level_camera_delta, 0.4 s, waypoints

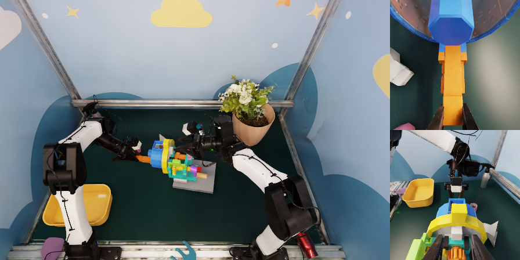R -52 653 461, -96 25 15, 15 -2 99, 37. L -258 801 494, 72 68 -11, -15 0 -99, 22. Camera 898, 0 77 63, 100 0 0

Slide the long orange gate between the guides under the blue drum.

R500500500500500500499 L525495495498502495496
